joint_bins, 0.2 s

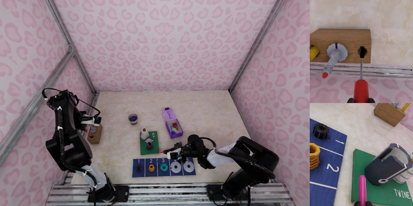R joints 42 92 19 48 -35 -49, 190 2 82, 15 92 -36, 86 6 51, 6. L joints 27 101 97 -83 -1 115, 293 458 189, 3 3 -100, -100 -4 -3, 16. Camera -115 61 884, 64 0 -77, -1 -100 -1

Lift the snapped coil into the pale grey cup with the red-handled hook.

128 128 128 128 128 128 0 128 128 128 128 128 128 0
